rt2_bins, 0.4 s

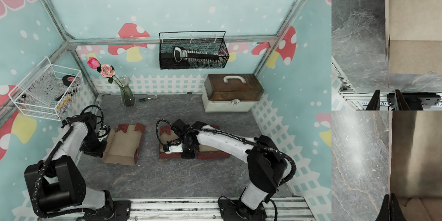R 234 -53 67, 0 10 -99, 100 1 0, 1. L 218 376 104, -14 7 -99, -12 -99 -5, 19. Camera -52 41 797, 62 0 -78, -1 -100 0

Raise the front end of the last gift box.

0 128 128 129 128 127 126 184 125 114 130 117 102 104 199
